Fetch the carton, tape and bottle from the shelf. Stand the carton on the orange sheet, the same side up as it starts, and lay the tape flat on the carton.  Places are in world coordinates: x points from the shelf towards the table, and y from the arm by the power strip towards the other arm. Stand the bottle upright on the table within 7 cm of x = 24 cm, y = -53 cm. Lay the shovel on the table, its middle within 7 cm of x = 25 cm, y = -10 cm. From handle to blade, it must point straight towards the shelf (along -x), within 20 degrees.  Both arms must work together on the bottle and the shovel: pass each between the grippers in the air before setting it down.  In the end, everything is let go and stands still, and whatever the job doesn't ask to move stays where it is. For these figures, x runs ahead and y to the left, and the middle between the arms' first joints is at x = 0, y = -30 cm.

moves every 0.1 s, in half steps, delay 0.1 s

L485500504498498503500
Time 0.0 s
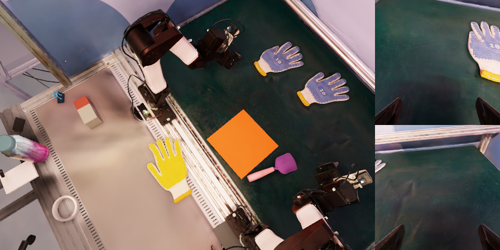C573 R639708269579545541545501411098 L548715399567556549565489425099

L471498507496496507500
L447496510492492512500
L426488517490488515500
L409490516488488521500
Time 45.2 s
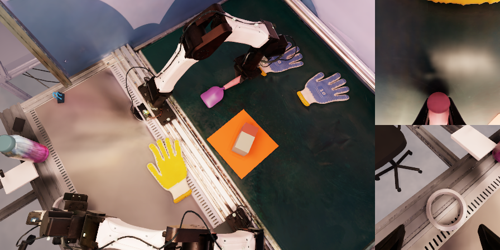C573 R402705237432573508511499599098 L556723368484598488556499417024

L494494498
hold
hold
L504498501
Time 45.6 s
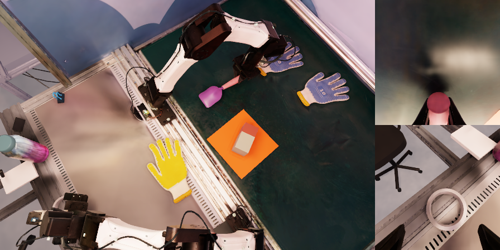C573 R402705237432573508511499599098 L554723368483598487556499417024

L504498501
L504498501
L504498501
L504498501
L504498501
L503498502
L503498502
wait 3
R489518509 L504508501
R480536518 L504516501
R469564525 L503516502501500498536
R465586527 L502516501501500498536
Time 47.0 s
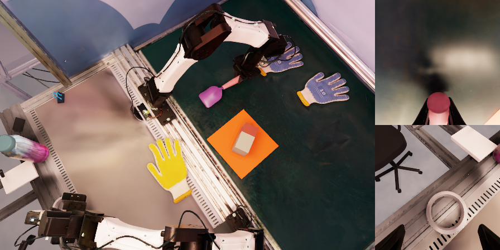C573 R400706237431572508511500599098 L555722368483598488556499417027

R472568524 L500514500500500500529
R476552525 L500492500
R473536523500500507500 L502468501
R472530520502500508500 L492448512509494501500
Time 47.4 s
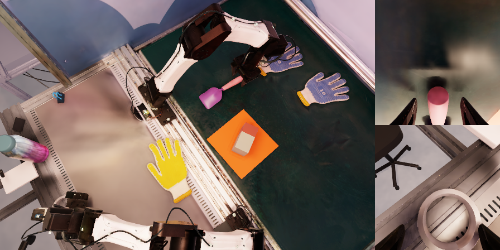C573 R396718238433574507511500599098 L555722368483598488556499417059

R480540518 L483432522519490501500
R492536516 L459442532532484502500
R500536514 L445458542543478505500
R507538514 L433482549549474506500
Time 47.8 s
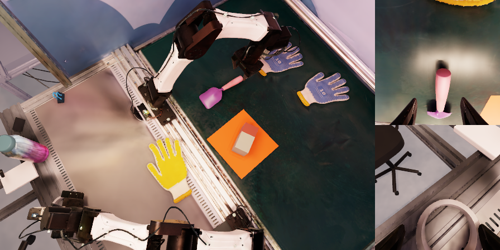C573 R392718239430571508511500599098 L553710372488599499561506421059

R508538513 L428498553552472506500
R508536513 L436508556554472505500
R508538513 L442508557557472502500
R511536512499500494500 L445510557559472499500
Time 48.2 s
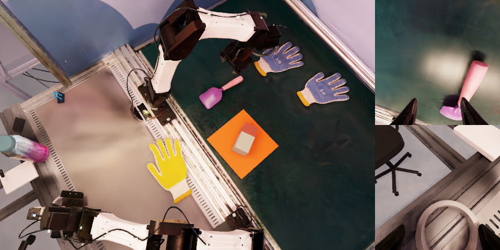C573 R392718239429570508511499599098 L542708376484597516569523431059

R513536509498500492500 L443514556559472499500
R515536506497500491474 L440514556560472500500
R518536502498500489474 L440514556560472500500
R518534495498500489486 L436514556562472498500
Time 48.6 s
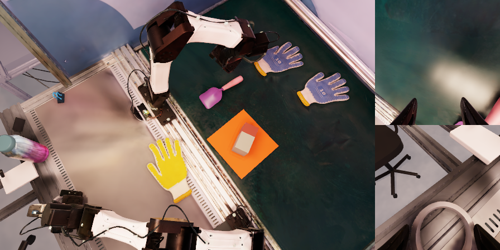C573 R391718242427568509511499599073 L530709383479589540577540451059

R518534488496500488500 L431512555562472498500
R515498488497502491500 L427508554563472497500
R517480490498502489500 L424504555563470497500
R526458498498504489500 L418502553563470497500
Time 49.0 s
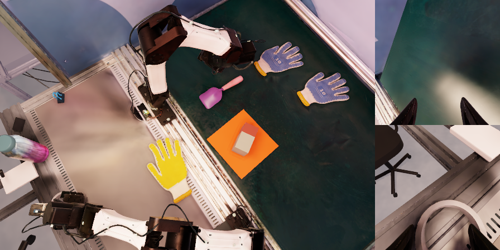C573 R391720242429569508510499599072 L518711388472577557583550473059

R534436506498506489500 L416498552562470498500
R532434507497506493500 L436498544549476499500
R549424524497512493500 L440494539544478499540
R562416537498516496500 L438496535544480499540
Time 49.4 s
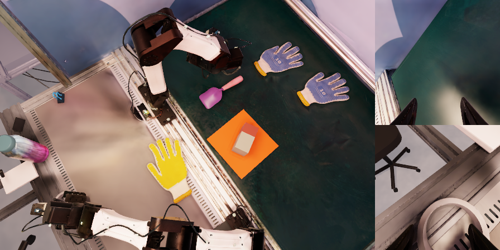C573 R395720242434575507511500599072 L508711393465564568585552495079

R568410546497518498500 L427498533542478502520
R569406552499520502500 L419498530542476502500
R566406552499520504500 L419496527542476502500
R562404547502520508500 L418496524541476504500
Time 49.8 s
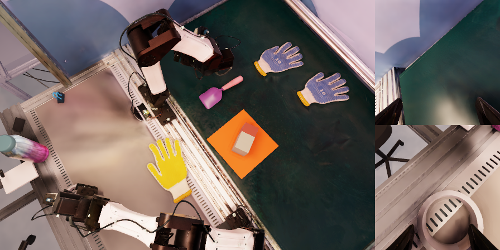C573 R407719249440580510519502598072 L498711396458555572586550511098

R561404546503520509500 L416494521539476502500
R561404546504520512500 L414494517539474502500
R555398544505518513500 L416492513537474503500
R553392546506520516500 L417488509535474505500
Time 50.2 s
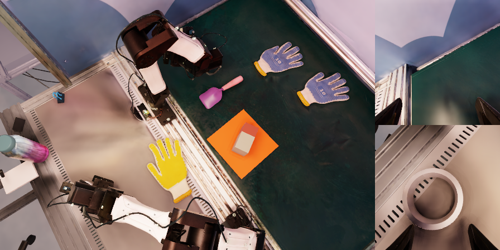C573 R422718256447584513529504596072 L483711398446544572583545534098

R552392548508520517500 L415486505534472506500
R552398545508518517500 L415486501533474505500
R555402547509518518500 L416482496530472506500
R558406546510520517500 L415478493527470506500
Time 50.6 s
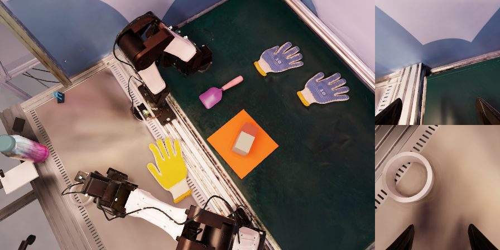C573 R433715262450585516537504593072 L470710398436537567576538552098

R553408543510518517500 L421478492524472507500
R552406545511518519500 L422478486520470509500
R555410544511518519500 L423478482518470510500
R556414543512518518500 L426478481514472512500
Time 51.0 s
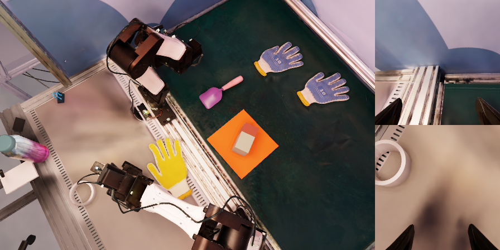C573 R445713267453586519545504589072 L460707396427533559568529568098

R555414544514520519500 L423478475514470512500
R555416544514520519500 L425478471511470512500
R554420541514518519500 L431478473505470513500
R556422545515518517500 L433482467503470514500
